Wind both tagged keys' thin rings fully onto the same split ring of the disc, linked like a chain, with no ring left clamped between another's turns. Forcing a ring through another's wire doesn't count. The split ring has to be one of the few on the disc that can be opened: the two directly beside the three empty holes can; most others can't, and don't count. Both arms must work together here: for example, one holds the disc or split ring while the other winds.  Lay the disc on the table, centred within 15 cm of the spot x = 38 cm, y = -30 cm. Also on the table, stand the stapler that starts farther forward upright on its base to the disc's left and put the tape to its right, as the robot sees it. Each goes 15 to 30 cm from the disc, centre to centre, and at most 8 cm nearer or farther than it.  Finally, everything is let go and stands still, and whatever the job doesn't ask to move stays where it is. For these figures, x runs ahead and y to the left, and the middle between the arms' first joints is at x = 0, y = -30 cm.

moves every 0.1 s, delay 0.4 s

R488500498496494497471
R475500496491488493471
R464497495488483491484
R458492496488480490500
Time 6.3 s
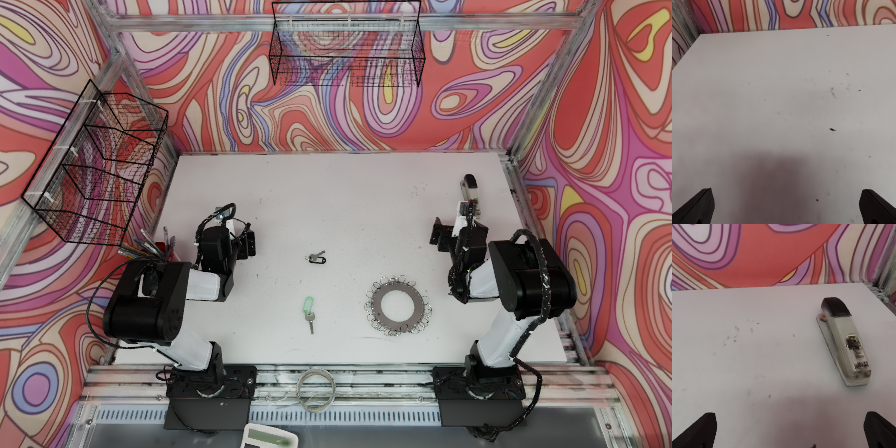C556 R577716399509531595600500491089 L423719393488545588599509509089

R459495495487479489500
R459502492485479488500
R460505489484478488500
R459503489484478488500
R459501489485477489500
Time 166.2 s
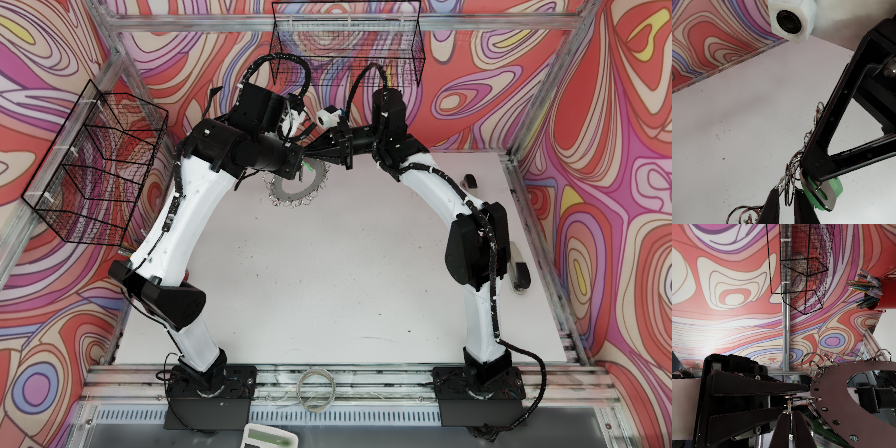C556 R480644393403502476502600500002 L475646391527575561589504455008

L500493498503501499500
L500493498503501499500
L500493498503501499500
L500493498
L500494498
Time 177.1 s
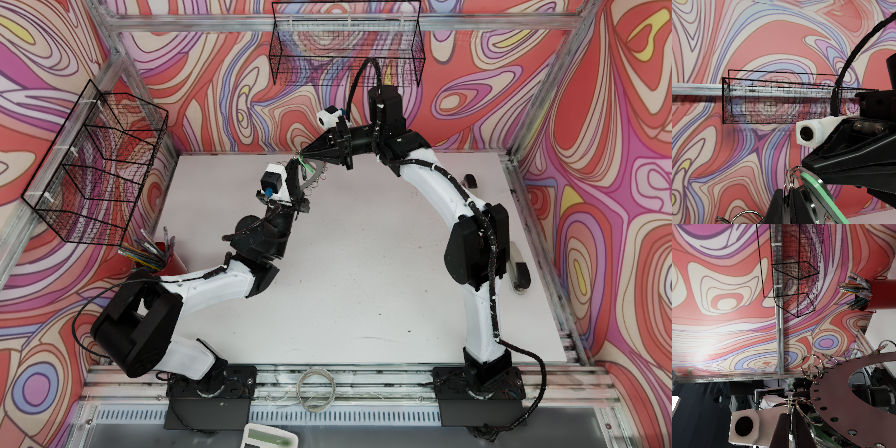C556 R480645393403508479508600499002 L475647390523463590597499475003

R503504500497508489499 L504501496507502502498
R503505500497508489499 L504502496508502502498
R503506500497507490499 L504502496508502503498
R502505500497504493499 L503502496506502503498
R501505500497502496499 L502501496505502503498
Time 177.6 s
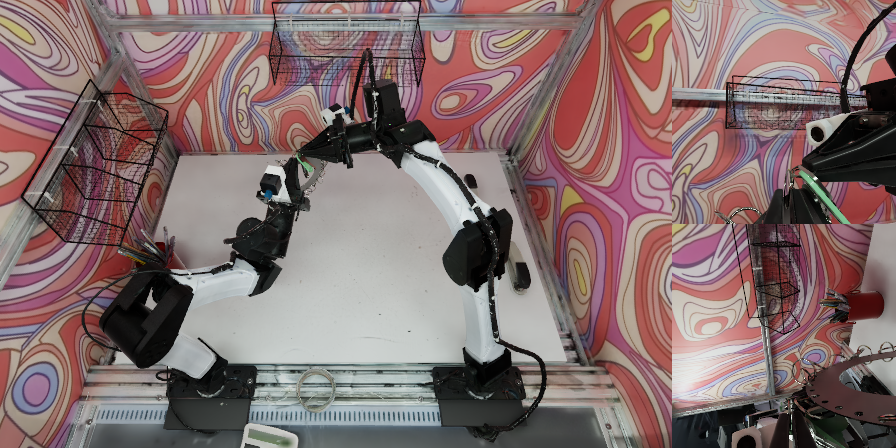C556 R479644394403521491521598497002 L475647391521459589597498476003

R500505500497499499499 L501500496504501503498
R500505501497498500499 L501501497503501503498
R500504501497498501499 L501500497503501503498
R499503500498498501499 L501499497503501503498
R498503500498497502499 L501500498
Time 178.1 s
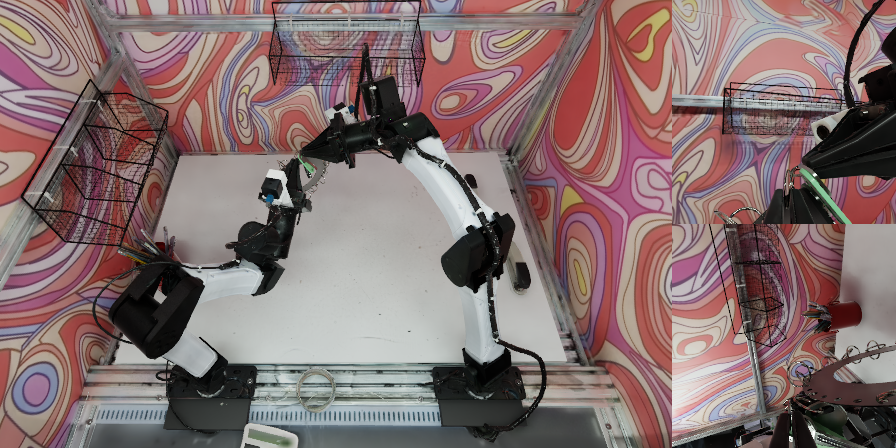C556 R480644393405531500531595494002 L475648391522454586597498475003

R498503500498497502499
R498502500498497501499
R498502500498498501499
R498502499498498501499 L501500498
R499502499 L502499498
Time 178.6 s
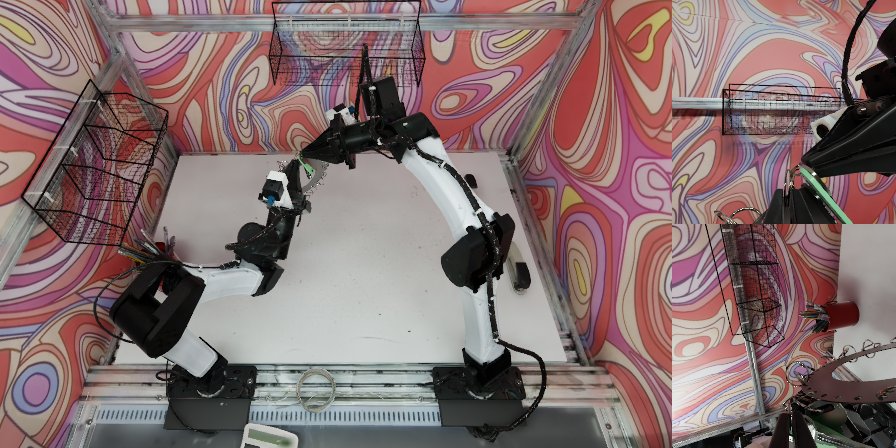C556 R480645393405532500532594494002 L475648391523454586597501475003

R499502499 L502499498
R499502499 L502499498
R499502499 L503499498
R500503500 L502499498
R500504501 L503499499
R500505502 L502499499
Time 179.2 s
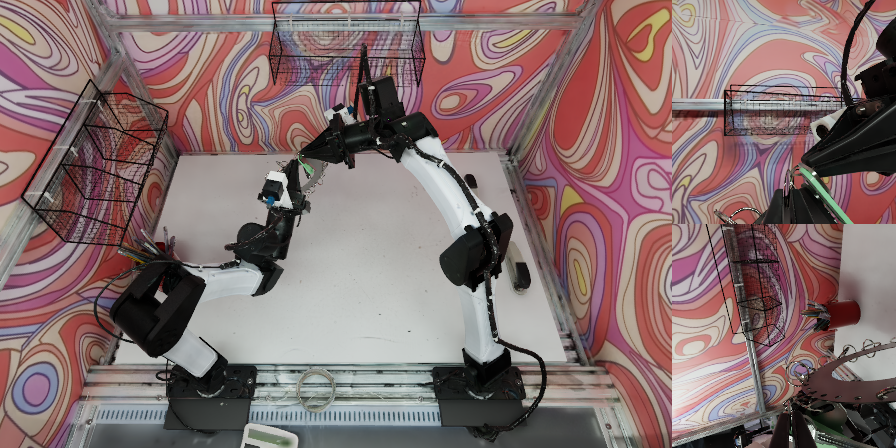C556 R480645393405532499532595494002 L475648391522454586597502476003

R500507503 L502499499
R500508504 L502499499
R500509504 L502498499
R500510504 L502498499
R500511504 L502497499
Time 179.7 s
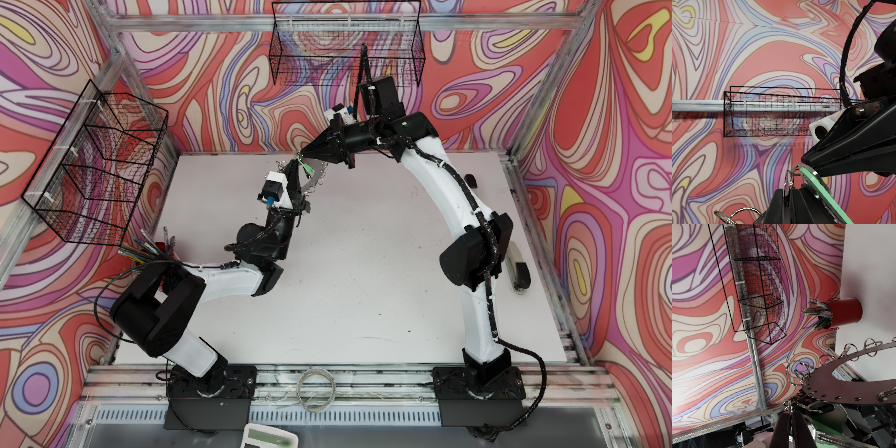C556 R480645393405531497531595494002 L475648391523453585597502476003

R500511504 L502496499
R500511504 L502496498
R500510503 L502495498
R500510503 L502495498
R500509503500502498499 L502495498
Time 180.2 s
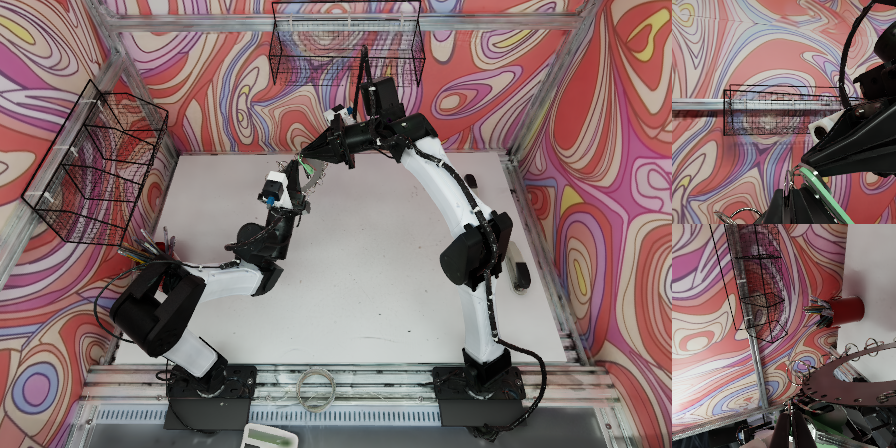C556 R480645393404529496530595493002 L475649391523454586597503476003

R500509503500502497499 L502494498
R500509503500502497499 L501494498
R500508502500503497499 L501494497
R500508503500503497499 L501494497
R501508503500503497499 L501494497
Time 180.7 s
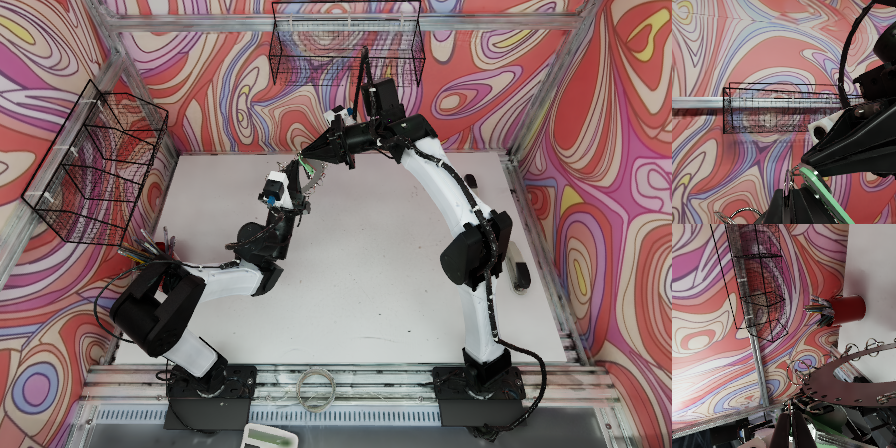C556 R480646394404528495529596493002 L475649391523455586597503476003

R501506503501503497499 L501492497502501498498
R501505503501503497499 L500492496503501498498
R501504502501503497499 L500491496503501498498
R501504502501503497499 L500491496503501498498
R501504502501502498499 L500491496503501498498
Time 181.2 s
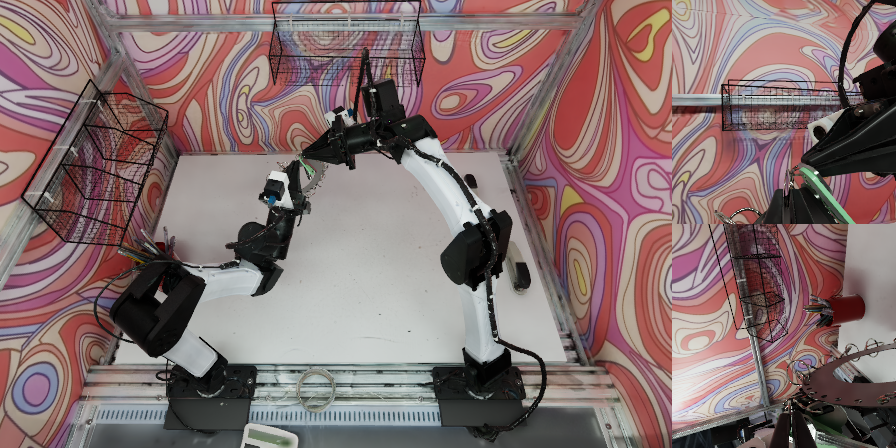C556 R480647394404528495529595492002 L475650391523456587597503475003

R501504501 L500491496503501498498
R501504501 L500492496503500499498
R500504501 L500492497503500498498
R500504501 L499492497503500498498
R500504501 L499492497503500498498
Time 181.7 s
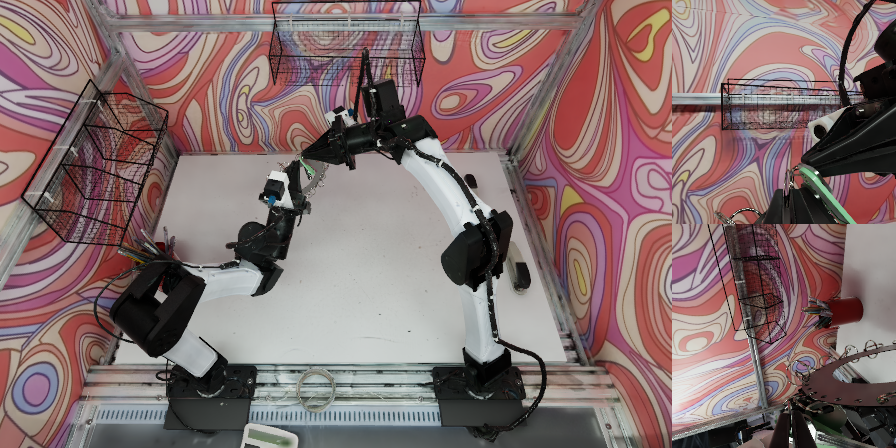C556 R480647394404529496529595493002 L476650391524456587597503475003

R500504501 L499492497503500498498
R500504501 L499492497
R500504502 L499492497
R499504502 L499493498
R499504502 L499493498
R499503502 L499493498
R499503502 L499493498
R499503502 L499493498
R499503501 L499493498
R499503502 L499493498
R499504502 L499494498
R500504502 L499494498
R500505502 L499496499
R500506502 L499497499
R500506502 L499497499
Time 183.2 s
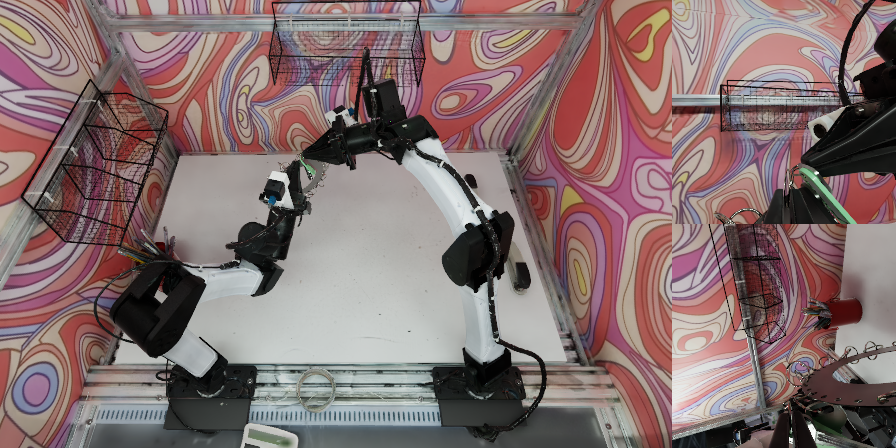C556 R481646394404529497529595495002 L476649391524455586597503475003

R500506502 L499497499
R500506502 L499497499
R499506502 L499497499
R499506501 L499497499
R499505501 L500497499
R500506502 L499497499
R500505502 L499497499
R500506502503501498499 L499497499
R500506502507501497499 L499496498
R500507503511501496499 L499496498
R501507504515501495499 L499496498
R501508505518502494499 L499495497
R501508505519502493499 L499495497
R502509505520503492499 L499495497
R502509504521504491499 L500494496
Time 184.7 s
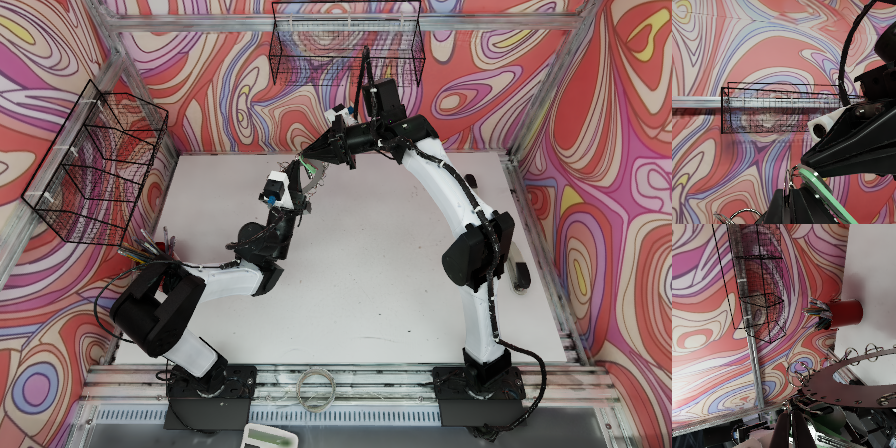C556 R480646394404529497529596498002 L476649391523455586597503475003

R503509504517504492499 L501494496
R503509504512504493499 L501494495
R503509504508503494499 L501494495
R503509504505503495499 L501494496
R503509503504503495499 L501494496
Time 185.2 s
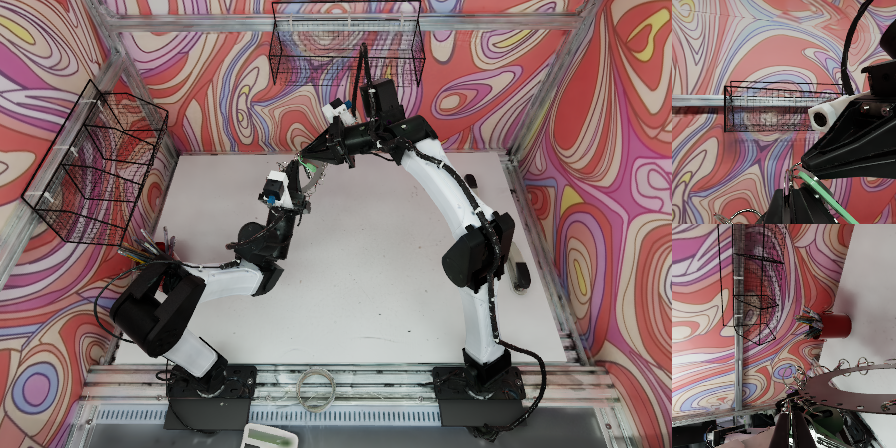C556 R480646394405532501531594515002 L475649391522455587597502476003

R503509503503504495499 L501494496
R503509503503504495499 L501493495
R503509503503504495499 L501493495
R503508502503503495499 L501493495
R503508502503503496499 L500492495
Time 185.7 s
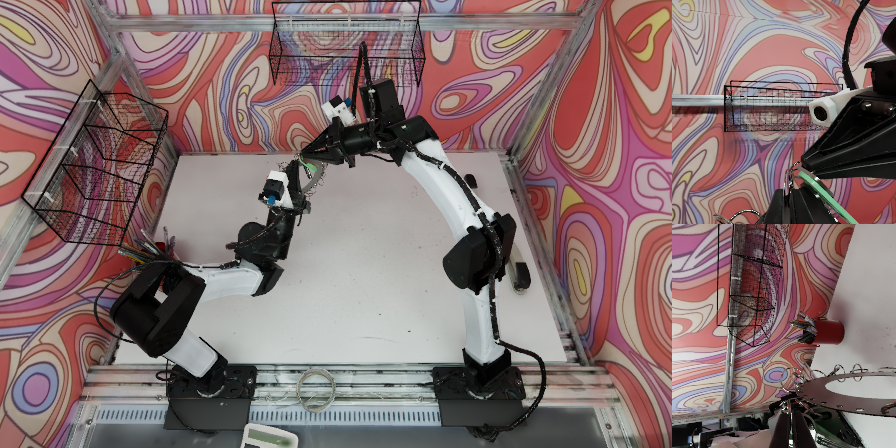C556 R480646394406533503533592520002 L475649391522455587597502476003

R503508502503503496499 L500493495
R503508502503503496499 L501493495
R502509503502503495499 L500494496
R503510504502503495499 L500495497
R503511504502503495499 L501496497
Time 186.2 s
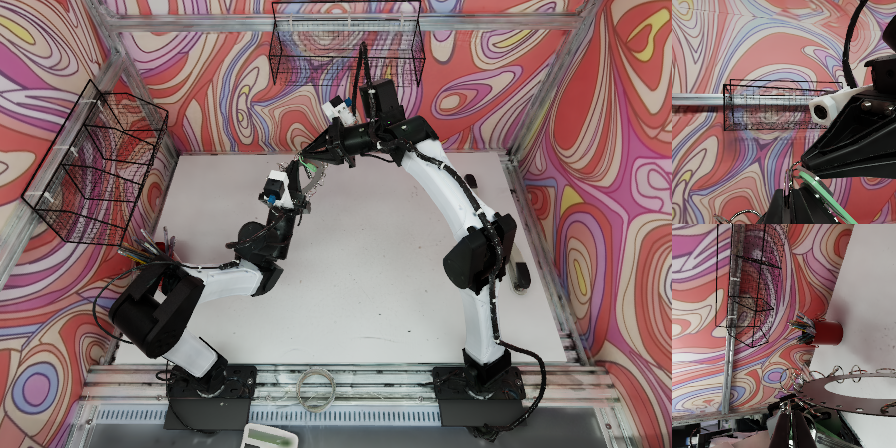C556 R480646394406533503533592521002 L475649391522456587597502476003

R503511504501503495499 L501496497
R503511504501503495499 L500496497
R503511504501503495499 L500496498
R503511504501503495499 L500496498
R503511504501503495499 L500496498
R503511504501503495499 L500496498
R503511504501503495499 L500496497
R503511504501503495499 L500496498
R503511504501503495499 L500496498
R503511504495506496499 L500496498
R503511504488509497499 L500496498
R503511504482512498499 L500496498
R503511505478513499499 L500496497
R502510505476514499499 L500496497
R502509504475514499499 L499495497
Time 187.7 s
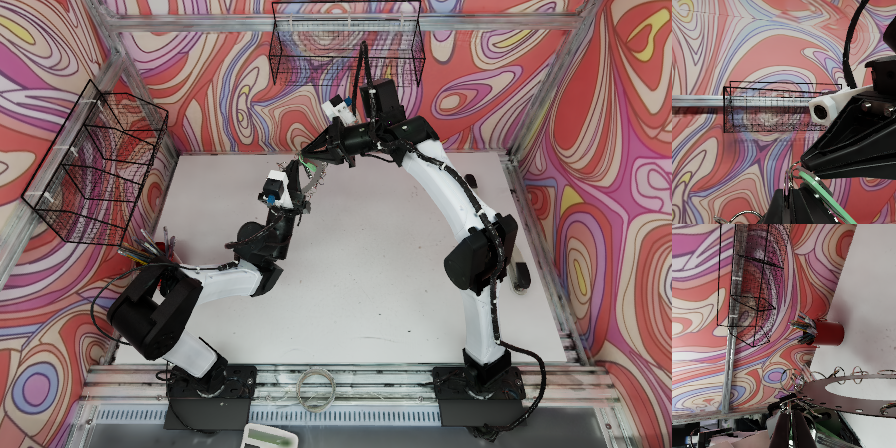C556 R480646394405532504532592520002 L475649391523456587597502476003

R502509504475515500499 L499495497
R502509504475516500499 L499495497
R502510504475516499499 L499494497
R501509504474516499499 L498493496503500498498
R501509504473516499499 L498493496503500498498
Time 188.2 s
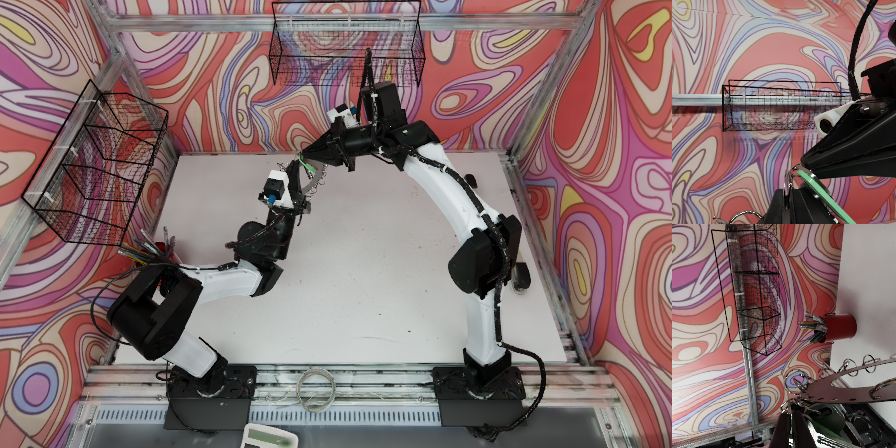C556 R480646394405531506531595496002 L475649391523456587597503476003

R502509504472517499499 L498494497503500498498
R502510504472517499499 L499495497503500499498
R502511505471517499499 L499495497
R502511504472517499499 L499495497
R502511504471518499499 L499495497
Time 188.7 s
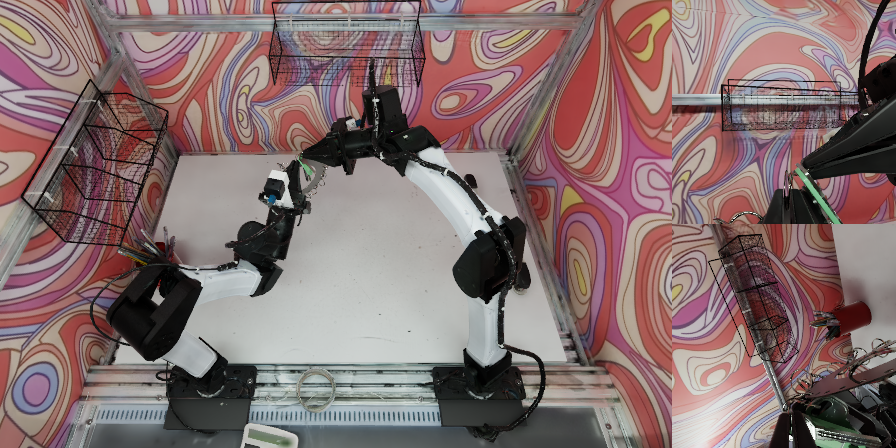C556 R480646394405531510526591469002 L476649391523457587597503475003

R502510505478515498499 L499496498
R502510505484512497499 L499496498
R502510505489510497499 L499497498
R503510505492509496499 L500497498
R503510505493508496499 L500497498
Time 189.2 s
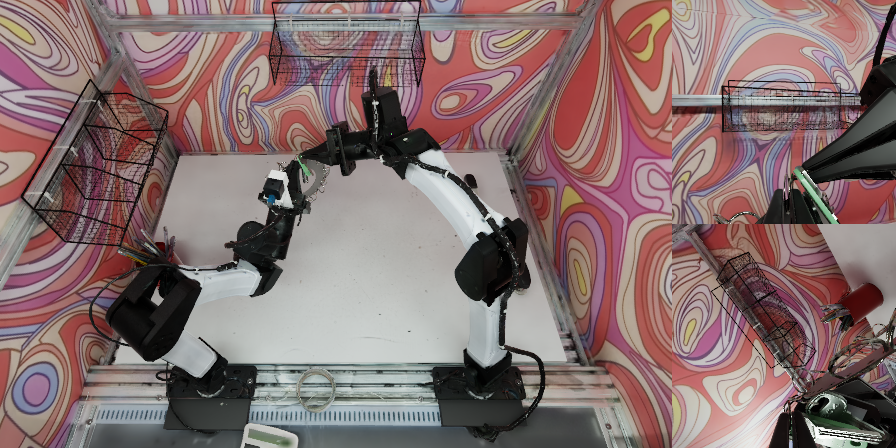C556 R480647394406531513519580443002 L475649391523456587597503475003

R503510505494508496499 L500497498
R503510505495508496499 L500497498
R503510505495507496499 L500497498
R503509505495507496499 L500497498
R503509505496507496499 L500497498
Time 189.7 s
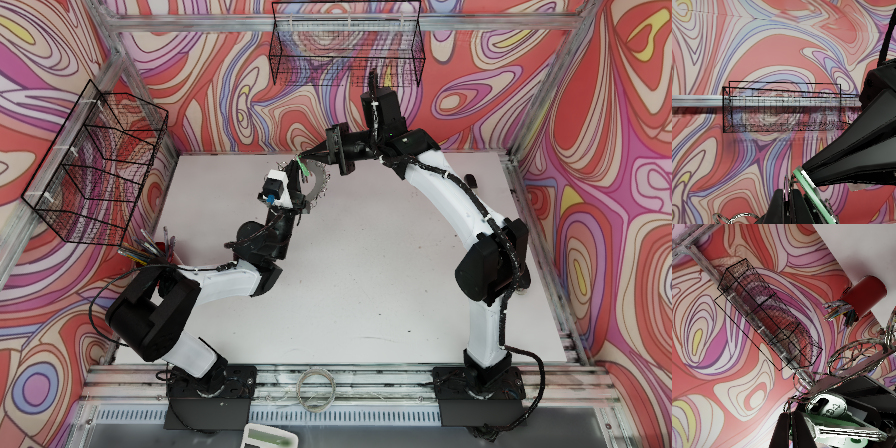C556 R480647394406532513517575436002 L475648391523456587597502475003

R503509505496507496499 L500497498
R503510505496507496499 L500497498
R503510505496507496499 L500497498
R502506503496507496499 L500498499
R502503501496507496499 L500500500
R502503501496507496499
R502500500496507496499 L500500500
R502498499496506496499 L501501501
R502498498497506496499 L501502501
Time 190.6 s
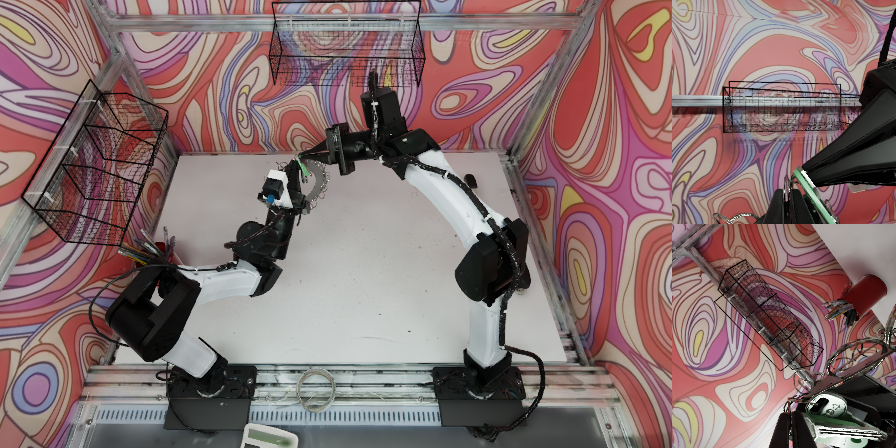C556 R480647394406532513516575435002 L475648391523456587597502475003

R502497498497506497499 L501504502
R502497498497505497499 L501506503
R502497498497505497499 L502506504
R502497498497505497499 L501506504
R502499499497505498499 L502508504
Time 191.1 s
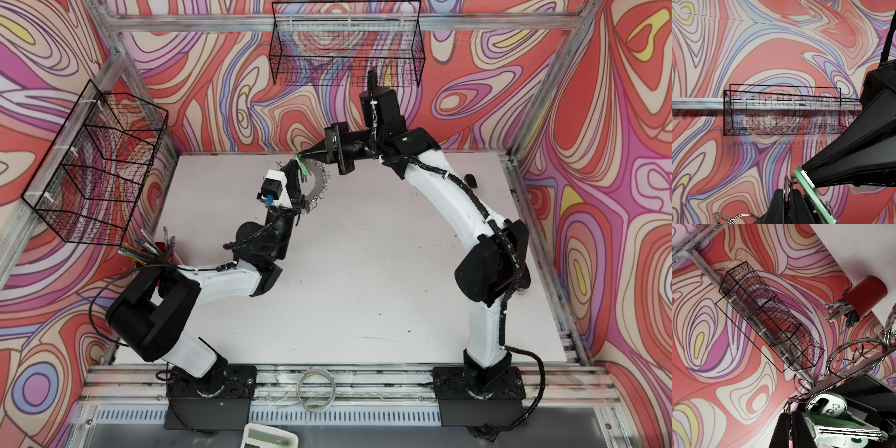C556 R480646393407533515516574435002 L475647390523455586597501475003

R502499499497504498499 L502508504
R502499499497504498499 L502508505
R503499499497504498499 L502509505
R502500499497504498499 L502508505
R502499499497504498499 L502508505
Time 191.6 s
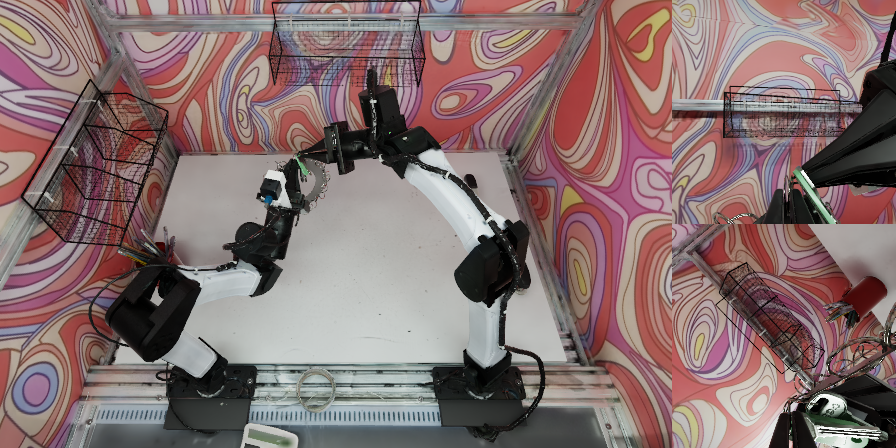C556 R480645393407534515516574435002 L475647390523454586597501475003

R502499499497504498499 L502509505
R502500499497504498499 L502509505
R502500499497504498499 L502509505
R502500499497504498499 L502509505
R502499499497504498499 L502509505
R502500499497504498499 L502509505500499502509
R502500499497504498499 L502509505
R502500499497504498499 L502509505
R502499499498504498499 L502509505
R502500499499504498499 L502509505
R502500499499503498499 L502509505
R502500499499503498499 L502509505
R502500499499503498499 L502509504493499503500
R502500499499503498499 L502509504486499505500
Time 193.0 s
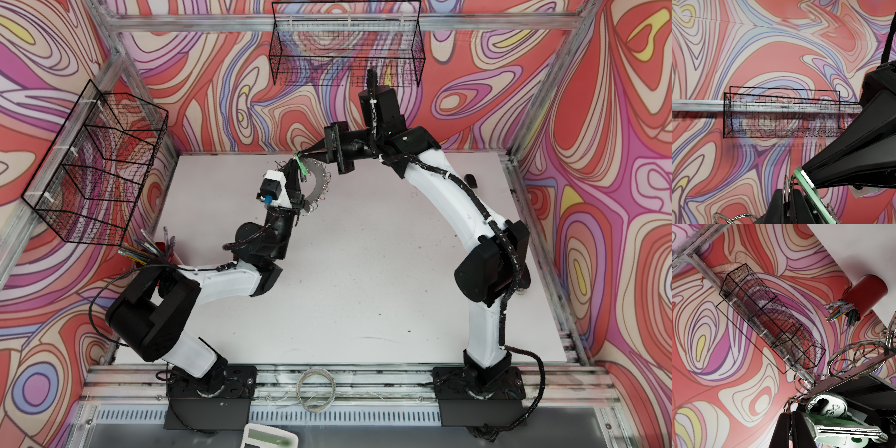C556 R480645393407534515515573433002 L475647390523454586597501475004

R502500499499503498499 L502510504479499507500
R502501500500503497499 L502513505475498508500
R503504504500504496499 L503517508472497509500
R504509506500504496499 L504522511469497510500
R504512506499504495499 L504527511467497511500
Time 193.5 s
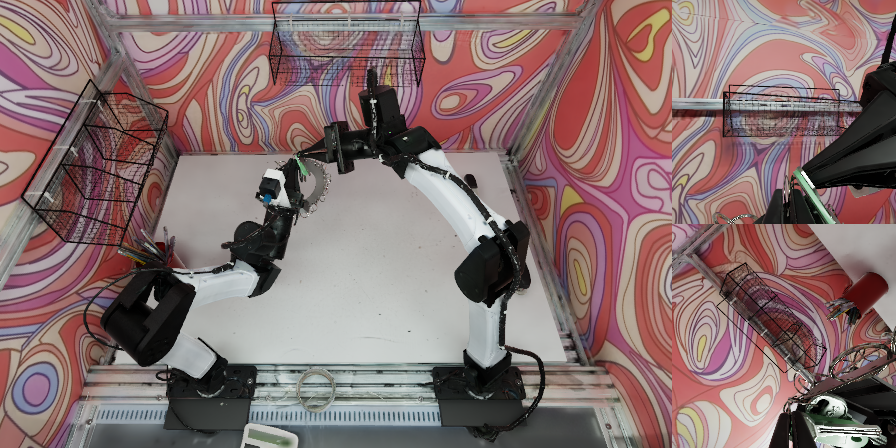C556 R479644392407533515515572432002 L475646389524456587597501474004

R503515506499504495499 L504530510466496512500
R503515505499504495499 L503531509466496512500
R503515505499504495499 L501531507466496513500
R502515504499504495499 L500532504466496513500
R501514502499503495499 L499533502466496513500
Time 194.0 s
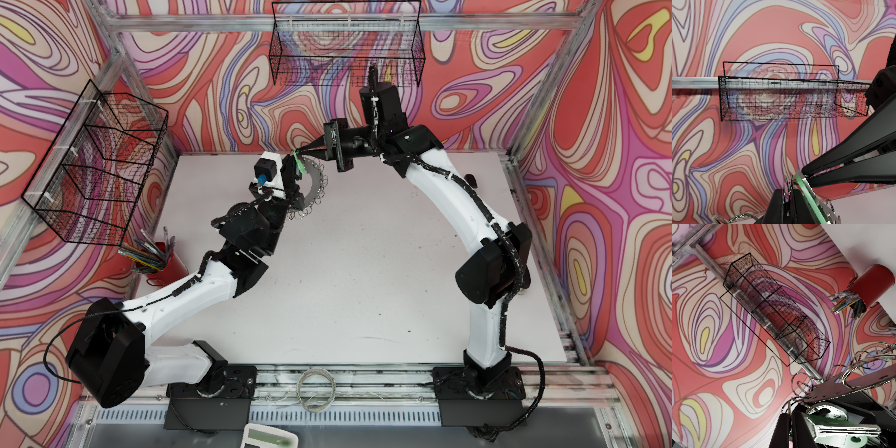C556 R479641391406531515514573433002 L474642388527478594596499472004

R500514502499502495499 L498533501473496512500
R501514502499502495499 L498534501479496510509
R502514503499503495499 L499534502485496509500
R502513504500503495499 L499533503487496509500
R501512505501503496499 L498531504488496509500
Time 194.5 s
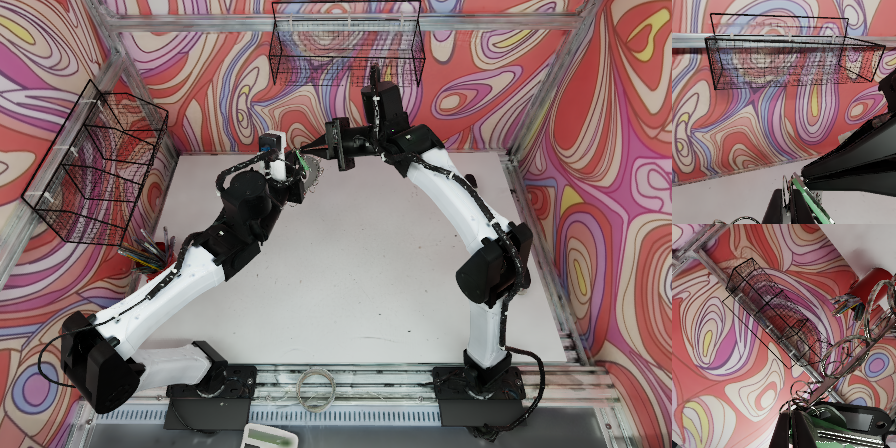C556 R480641392407532516513573433002 L475641389528506596596498472004

R501511505501503496499 L498531504489496509500
R501510504501502497499 L497531505489496509500
R501508503501501497499 L495531506489494509500
R501506503 L494530506489494509500
R500504501 L493528505490494509500
